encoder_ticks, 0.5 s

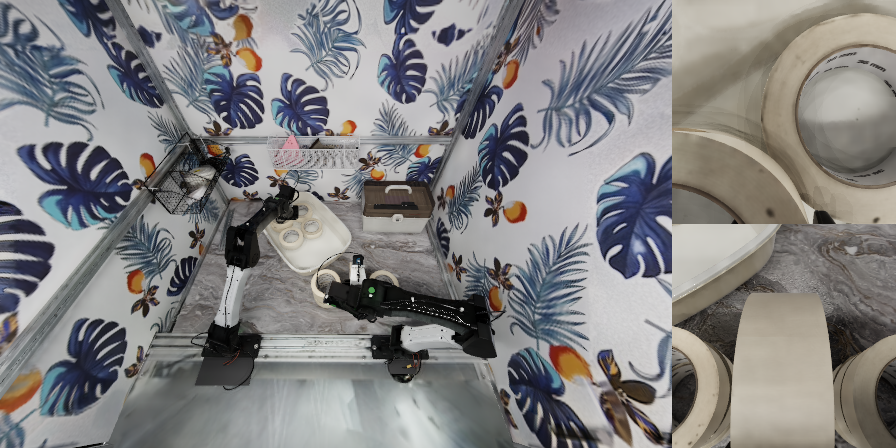R joints 75 63 56 -69 43 68, 166 -142 190, 70 0 -72, 1 -100 1, 36. L joints -16 144 129 -45 -9 -16, 591 165 64, 53 2 -85, 4 -100 0, 27. Camera -152 -79 891, 64 1 -77, 1 -100 0
2898,2764,2688,1266,2538,2818,36,1864,3682,3515,1541,1941,1871,27

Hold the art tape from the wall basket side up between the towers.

2898,2764,2688,1266,2538,2818,0,1863,3684,3523,1542,1931,1867,0
